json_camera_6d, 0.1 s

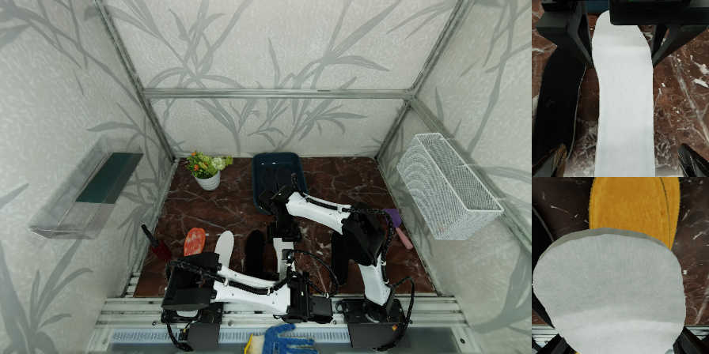R 66 256 822, 1 80 60, 100 -2 1, 76. L 64 322 728, 0 -8 100, 100 -1 0, 90. Camera 878, 0 -64 -77
{"right": {"position": [0.066, 0.256, 0.822], "rotation": [-0.019, -0.598, 0.801, 1.000, -0.019, 0.010], "gripper": 0.076}, "left": {"position": [0.064, 0.322, 0.728], "rotation": [-0.014, -0.997, -0.077, 1.000, -0.015, 0.003], "gripper": 0.090}}

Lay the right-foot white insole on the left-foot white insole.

{"right": {"position": [0.062, 0.257, 0.821], "rotation": [-0.012, -0.593, 0.805, 1.000, -0.013, 0.005], "gripper": 0.064}, "left": {"position": [0.064, 0.322, 0.728], "rotation": [-0.014, -0.997, -0.076, 1.000, -0.014, 0.003], "gripper": 0.090}}
